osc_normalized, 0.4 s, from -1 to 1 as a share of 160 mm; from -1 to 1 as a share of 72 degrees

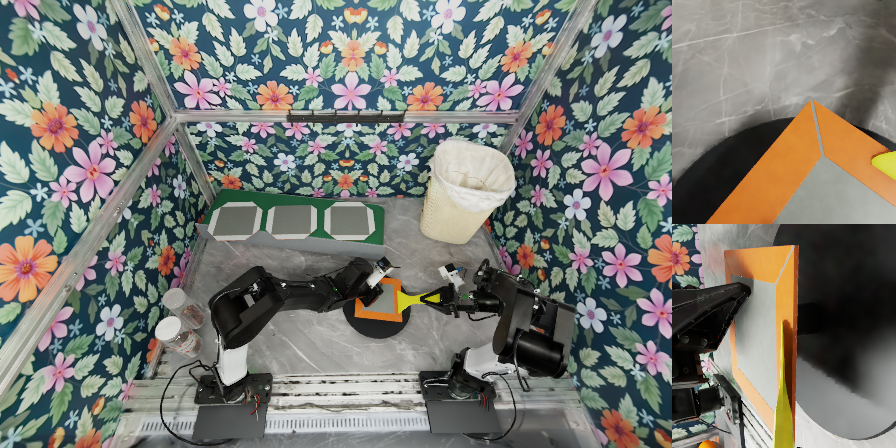R 205 -237 114, 24 86 -45, -5 -46 -89, 7. L 269 -111 89, 41 -68 -61, -86 -51 0, 0. Camera -146 42 898, 64 -2 -77, -2 -100 1

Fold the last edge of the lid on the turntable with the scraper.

[-0.268, 0.037, 0.005, -0.001, -0.006, 0.015, 1.00, 0.000, 0.000, 0.000, -0.002, 0.002, 0.000, 1.00]
